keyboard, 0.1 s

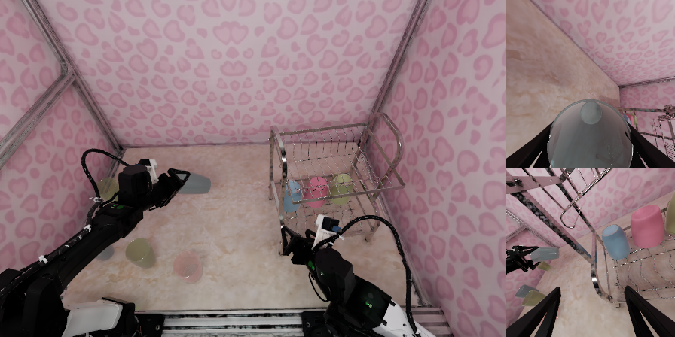R 110 680 334, -35 27 90, 82 55 15, 85. L -250 668 512, 44 46 77, 62 -77 11, 78. Camera 875, -2 76 64, 100 2 0

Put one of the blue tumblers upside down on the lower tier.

R> a9 r1 s1 j2 L> d5 r2 s6 i1 l1 x40
